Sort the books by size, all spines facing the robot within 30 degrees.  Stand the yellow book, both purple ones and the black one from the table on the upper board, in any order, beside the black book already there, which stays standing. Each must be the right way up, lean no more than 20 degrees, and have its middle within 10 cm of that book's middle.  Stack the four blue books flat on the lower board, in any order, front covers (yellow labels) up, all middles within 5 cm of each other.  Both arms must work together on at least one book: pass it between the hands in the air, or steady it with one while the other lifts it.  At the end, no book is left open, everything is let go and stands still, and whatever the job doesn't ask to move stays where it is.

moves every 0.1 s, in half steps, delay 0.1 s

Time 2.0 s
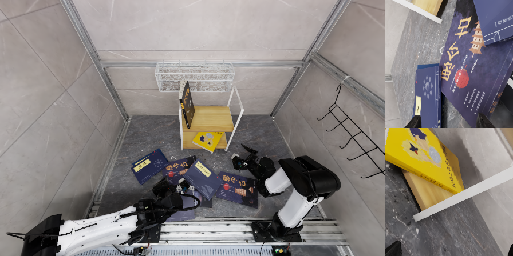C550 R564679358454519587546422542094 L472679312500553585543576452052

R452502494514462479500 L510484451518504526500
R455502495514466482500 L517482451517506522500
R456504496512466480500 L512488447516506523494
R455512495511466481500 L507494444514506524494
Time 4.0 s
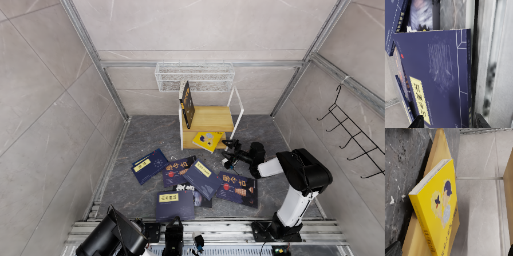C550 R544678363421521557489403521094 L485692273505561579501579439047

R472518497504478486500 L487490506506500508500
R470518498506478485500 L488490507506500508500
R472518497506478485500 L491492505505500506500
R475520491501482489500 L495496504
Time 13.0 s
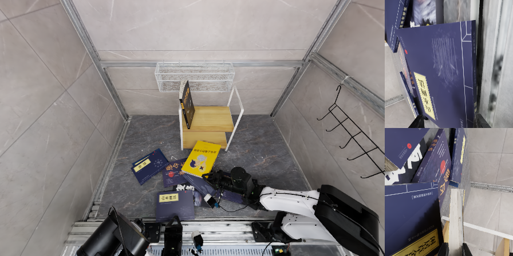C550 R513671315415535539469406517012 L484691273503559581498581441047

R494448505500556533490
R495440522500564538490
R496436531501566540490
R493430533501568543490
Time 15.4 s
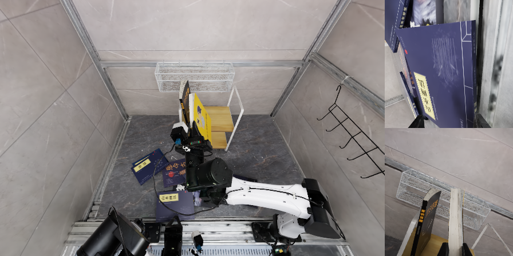C550 R501590332494478597592460497012 L484691273503559581498581441047

R478508546466508532490
R478524563470508524490
R480536577472510517490
R482558593480510503490
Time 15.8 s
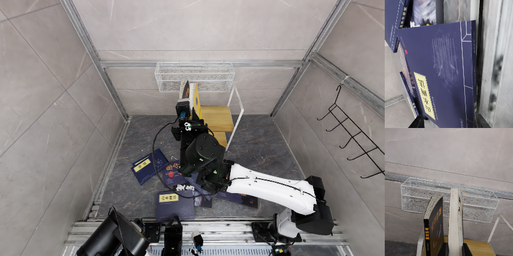C550 R500580340501489599599486498012 L484691273503559581498581441047

R478568599483510495490
R478568591487506490490
R477554590491504492490
R481542589493502495490
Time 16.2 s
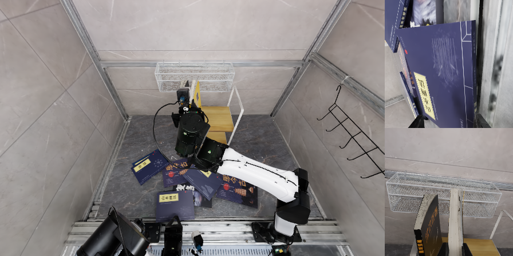C550 R500585355508495600599487491012 L484691273503559581498581441047

R484534586496502498490
R483540582496504498490
R480548572495504497490
R477550559495502497490
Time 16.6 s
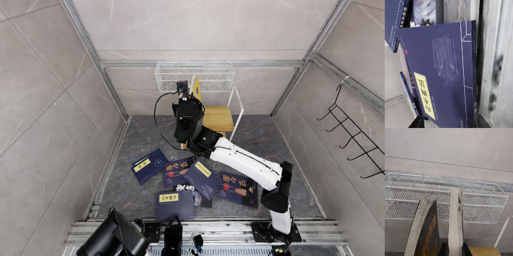C550 R499587368511495599598487488012 L484691273503559581498581441047

R476552547495502497490
R480548539
R482542532
R487538528
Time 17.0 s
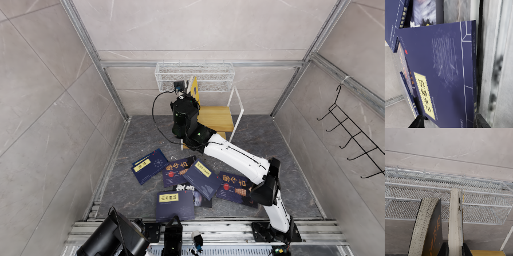C550 R497592375512495599598485488012 L484691273503559581498581441047

R490532523
R490532516
R487534513
R486536511
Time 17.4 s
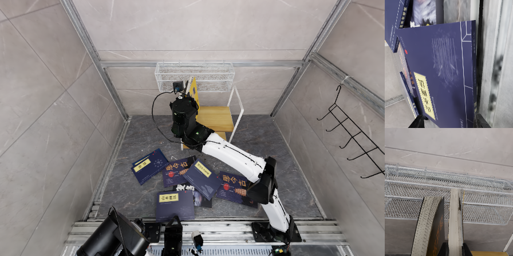C550 R496594377511495599598485488012 L484691273503559581498581441047

R483540511
R485534510
R488528507
R492522506
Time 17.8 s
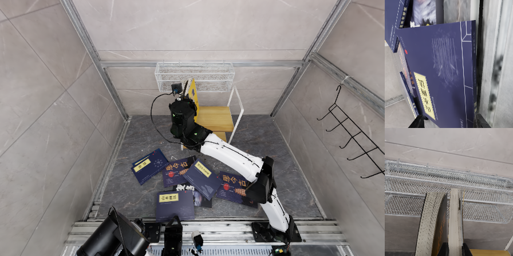C550 R494597378511496599598483488012 L484691273503559581498581441047

R494518505499504506490
R495516507499504506490
R495518507499504506490
R498518504
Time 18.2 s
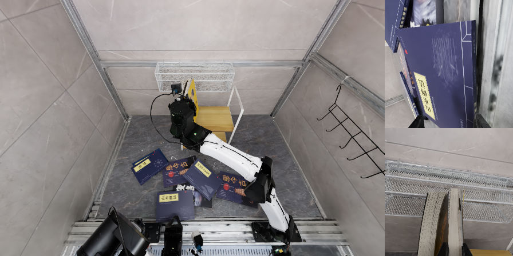C550 R494597378511496599598484488012 L484691273503559581498581441047

R500514503
R501508502
R501508502
R500504500
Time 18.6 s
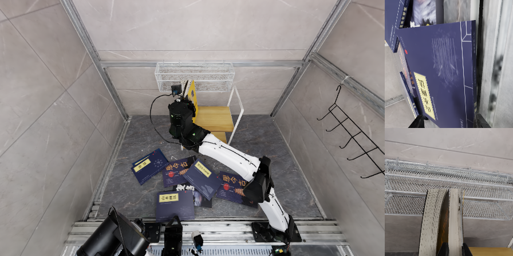C550 R494598379513496599598486487012 L484691273503559581498581441047

hold
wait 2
R503504500499500498508
R504504499
R504506499499500498514
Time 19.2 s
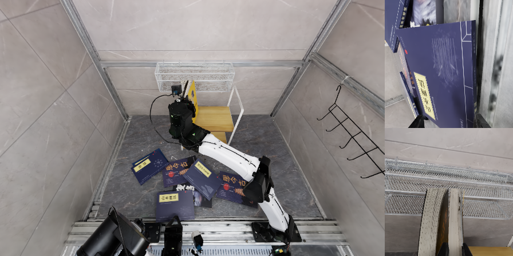C550 R494599379513497599598486486012 L484691273503559581498581441047

R506506498499498498507
R499508470
R491512441496494495500
R491508418494494492500
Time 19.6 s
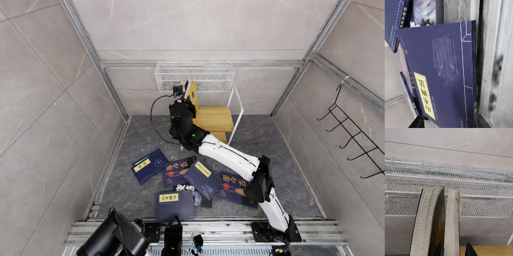C550 R495601378515496599598487485019 L484691273503559581498581441047

R489498402495492494500
R495510413487486490500
R501534430478480482500
R507556448469478474500
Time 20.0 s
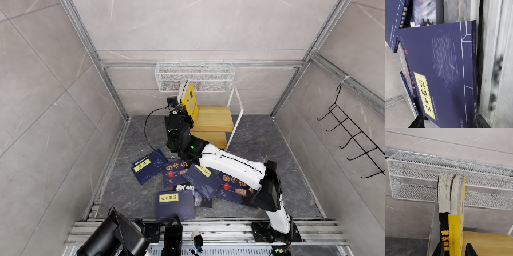C550 R490603366508499600598484492019 L484691273503559581498581441047

R506576452466472466500
R496592450462468461494
R491602443458464459494
R488600440458464459494
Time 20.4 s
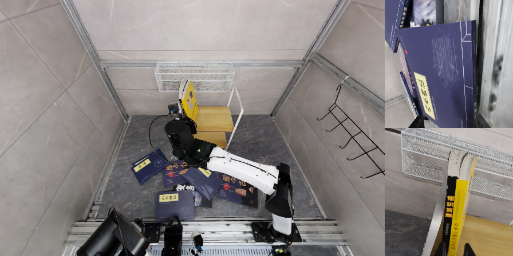C550 R491611360498512599596473506015 L484691273503559581498581442047

R494600438458464459500
R500598439458464459500
R503596436459464461500
R505594435457464462500
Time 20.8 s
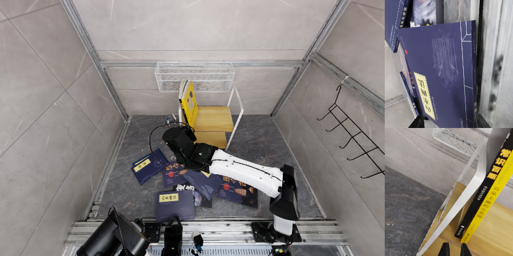C550 R487624354484531594588462527011 L484691273503559581498581442047

R505594432457464462500
R507594431459462461500
R508596430458462459500
R510598429458462457500
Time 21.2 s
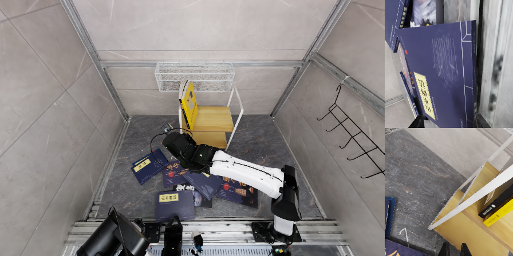C550 R485635348475549584577458548011 L484691273503559581498581442047

R510596426458462457500
R509598427458462457495
R507602428458460457495
R505608429457460455500
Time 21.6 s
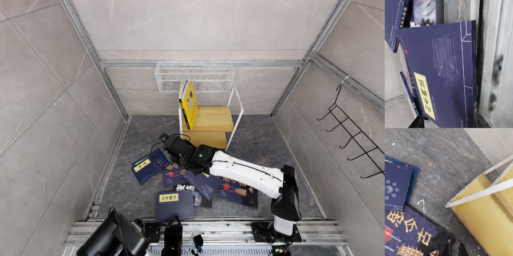C550 R485645341470566569562458566005 L484691273503559581498581442047

R507614428458460454500
R510612429458460454496
R513610426458460454500
R515604425457460455500
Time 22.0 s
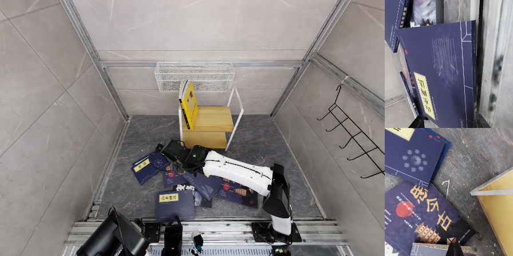C550 R482658334471580552544463582000 L484691273503559581498581442047

R516602424457460455500
R519602421456460454500
R524602420456458454500
R528578432465468462500
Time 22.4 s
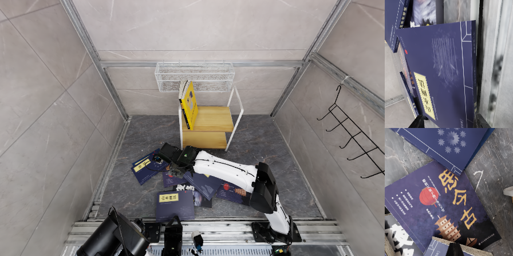C550 R480669329475590536527470592000 L484691273503559581498581442047

R534570433467470462500
R533562436469472464500
R528560439470472465500
R535554444472478468500
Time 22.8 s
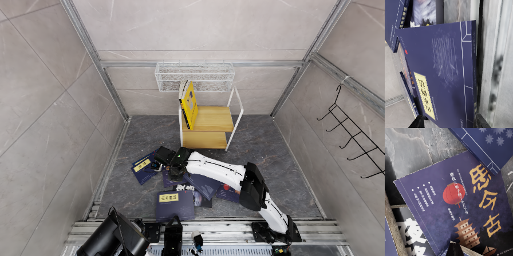C550 R479678324481596522512480597000 L484691273503559581498581442047

R539550446474480467500
R540542448476482470500
R536538451478484472500
R537540450478484472500
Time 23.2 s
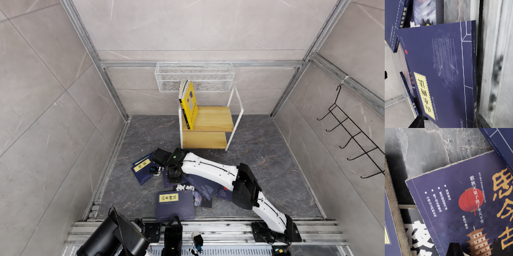C550 R478683321486598514503486599000 L484691273503559581498581442047

R538540452478484472500
R540538453478486472500
R540536453479486473500
R538532455480486475500
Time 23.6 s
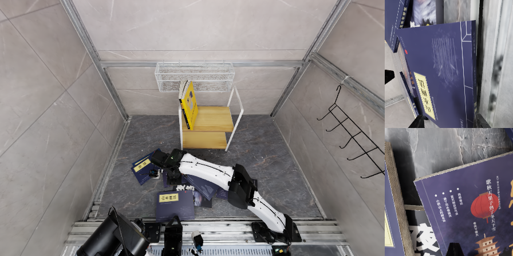C550 R478687319489599509499491600000 L484691273503559581498581442047

R541528458481488476500
R540522461484490477500
R540518463485492478500
R538518465485494478500
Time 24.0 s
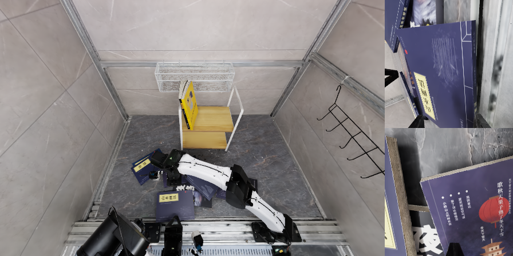C550 R478688318491599507496493600000 L484691273503559581498581442047

R538520465487494480500
R536518469488494481500
R531512475490496485500
R528510483492498486500
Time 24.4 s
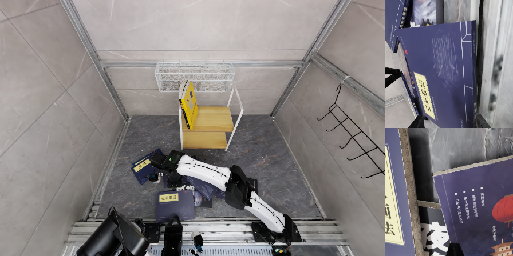C550 R479689315495600503493496600000 L484691273503559581498581442047

R521508491495500491500
R512506496498500494500
R506504501
hold
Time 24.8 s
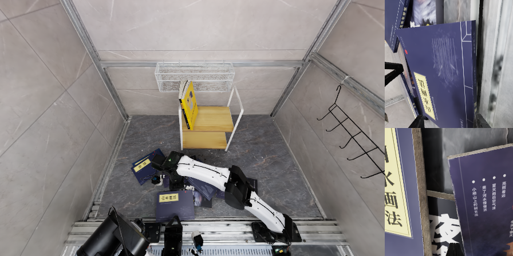C550 R483690313500600500492500600000 L484691273503559581498581442047

R498498504
R498498504
R498498504
R497498502
R497498502
R497498502
R497498502
R497498502
R498518501 L490516503
R499536498498502501500 L479532506
R499542498 L476540514
R494534499 L482538519
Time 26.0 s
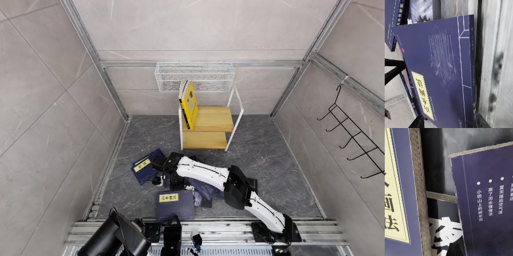C550 R484693313502600499492501600000 L482693274502558582497582442047

R490516503 L496530521496500495500
R491510502 L504524525496500495500
R494508499 L508520529
R496506498 L511518530
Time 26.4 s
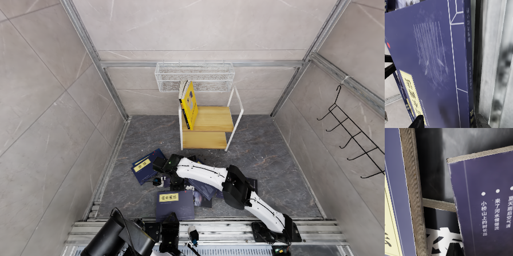C550 R483696313501600500492500600000 L479697278500558581497581442047

R499504498 L509514518498504494500
R499506498 L511508507498504494500
R500506487 L511506501497504492500
R499504480 L511506501498504494500
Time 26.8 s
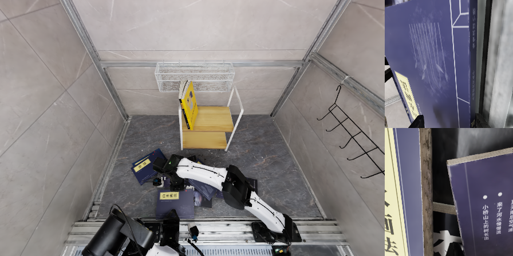C550 R483697313501600500492500600000 L479698281500558581497581442047

R503500472501510502500 L511506501498504494500
R506490465501518502500 L511506501498502494500
R509488457501522502500 L511506501497502492500
R513490452498524501500 L511506501497502492500
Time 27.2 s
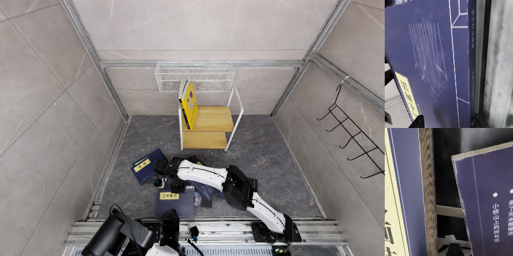C550 R484698311500600500498500600000 L479698281500558581496581442047

R510492461497518500500 L511506501498502491500
R506492472497510500500 L511506501499502493500
R503490475496504498500 L511506501498502491500
R503490475 L511506501499502493500
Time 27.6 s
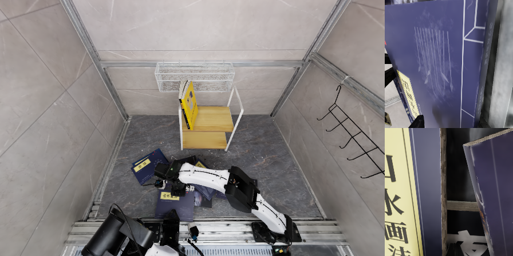C550 R485698309500600502506499600000 L479698281500558581496581442047

R503490475 L510494500499502493500
R503490478 L510480497499502493500
R503490478 L510470497501502492500
R504490482 L508462497506502495500
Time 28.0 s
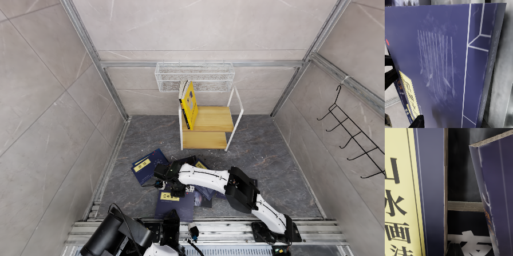C550 R485698307500600501507499600000 L480698280501559581497581441047

R504490489 L503460500514500499500
R503490495 L498458504521500501500
R502490499 L496458508526500500494
R500490503 L495458509528500503494
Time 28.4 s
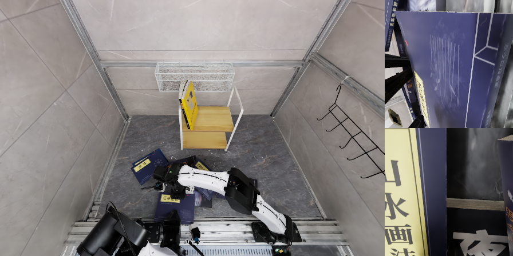C550 R485699305501600499506500600000 L481694279503557582499582443046

R498490507 L495458509530500502494
R496492508 L493458508530500502500
R496492508 L493464508521500501486
R496494508 L493472508516500500488
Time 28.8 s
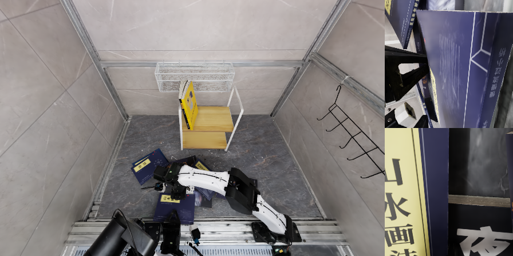C550 R486698304502600498506502600000 L481690280502547588499588453036

R496496508 L495478507510500500493
R496498508 L495482504508500501500
R497500510 L497486502507500502500
R496500508 L496486501505502503500
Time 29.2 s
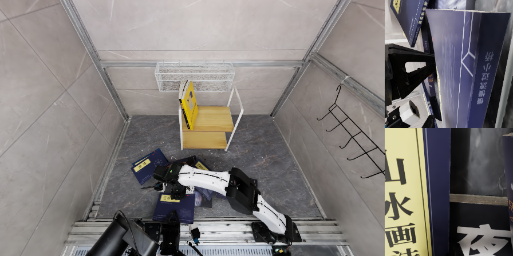C550 R486697304501600498506502600000 L481689281503544590500590456027

R496500508 L497490500505502503486
R496500508 L497492500502502503486
R496500508 L498496501501500502493
R498500507
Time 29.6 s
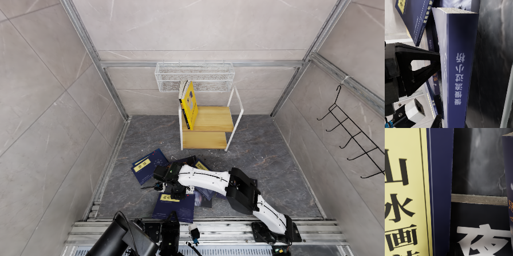C550 R486697304501600498506502600000 L481687281503542591498591458014

R498500507
R498500507
R507480509 L500500500500500500486
R517464512 L500500500499500498486
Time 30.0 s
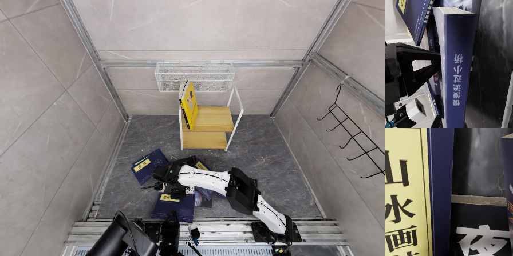C550 R485697305501600499506501600000 L480687281503542591498591458011

R523452513 L500500500500500500494
R525460509 L500500500500500500494
R528468506 L500498510500500500494
R527478502496498495500 L500496516
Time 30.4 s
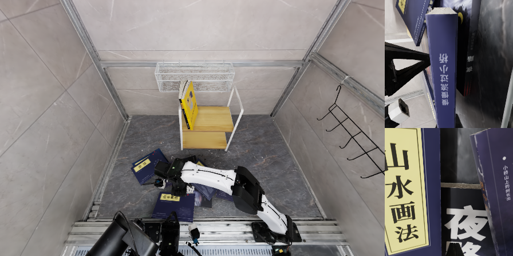C550 R486691307498600501507499600000 L481687281503542591498591458007

R528482500498498494500 L501494520
R526480500498498494500 L501494520
R526480500496500495500 L502496519
R526484500497500492500 L504498515
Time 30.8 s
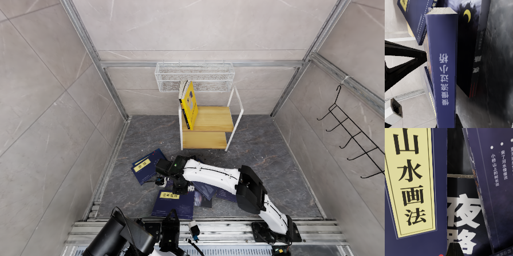C550 R488687307497600501506499600000 L480686283501542591498591458007

R524486501498500494500 L504498515
R524484501496498495500 L504498515
R518484501 L504500512
R516488500 L503500508
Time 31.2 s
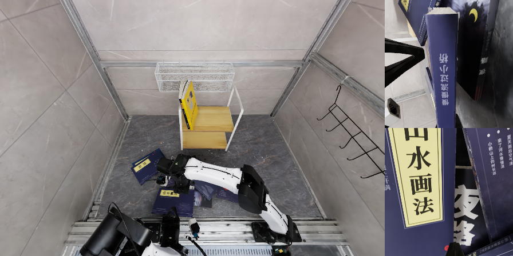C550 R490686308498600500507500600000 L480685285501542591498591458007

R513494497 L504502505
R512498496 L502502503
R510498497 L502502503
R510498497 L502502503
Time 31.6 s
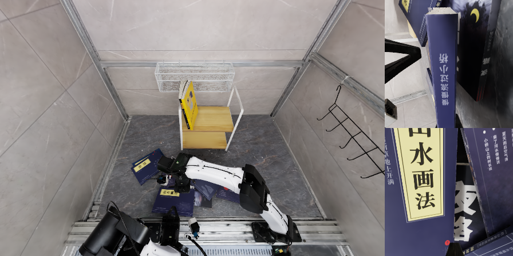C550 R490685308498600500506500600000 L480685286502542591497591458007

R509498498 L504502502
R506498498
hold
hold
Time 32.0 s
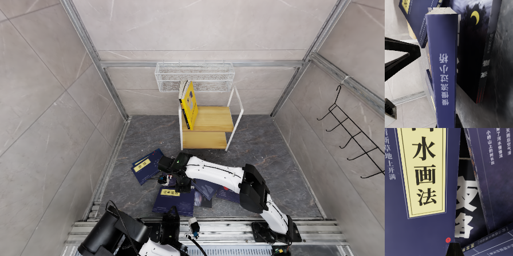C550 R492685308500600500506500600000 L481686286503542591498591458007

hold
hold
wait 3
R528494503502510503514
R556486509505522506509
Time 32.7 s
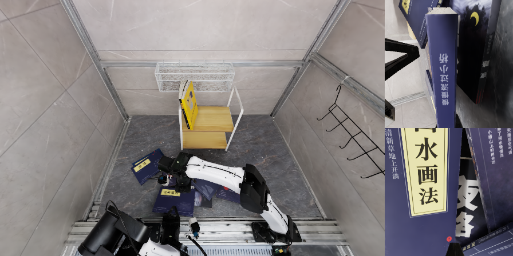C550 R492684308500600499506501600001 L481686286503542591498591458007

R572478514507528509506
R568472525512534516504
R562476527514536517507
R561488526514536514505
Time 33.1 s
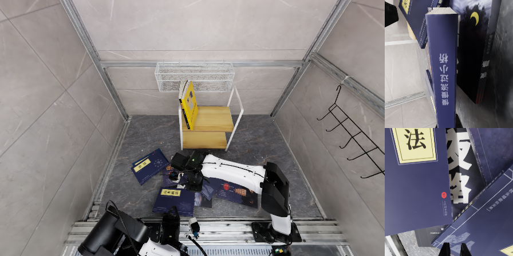C550 R504680308498600500515500599010 L481686286503542591498591458007

R559490527513536513508 L517476492491498505494
R561490528514534512508 L534454486483498508494
R564488529513534510500 L548434477476496514494
R543494525512528509500 L534448478478498517494
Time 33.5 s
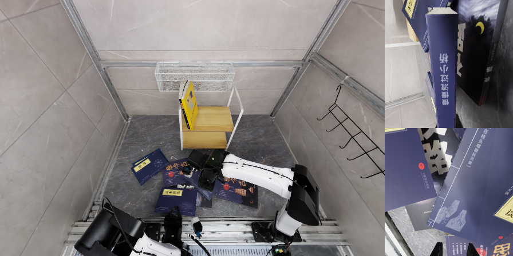C550 R516676309492600504531499595022 L483683286503544590499590456007

R545494525512528509508 L525456496481498525494
R553496525512530509508 L523458513482500529494
R570492524512534509500 L539448520480500523494
R548492526512526506500 L535458508482502516494
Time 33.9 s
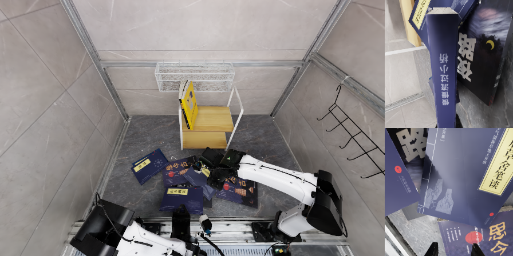C550 R526673311487599509544497590030 L491674285499552586496586448007

R545492525512526506508 L533468520487506513494
R551496526511528504508 L533478535490506513494
R571496523509532505505 L543474555492504506494
R554494523508526504500 L548476538493506498494
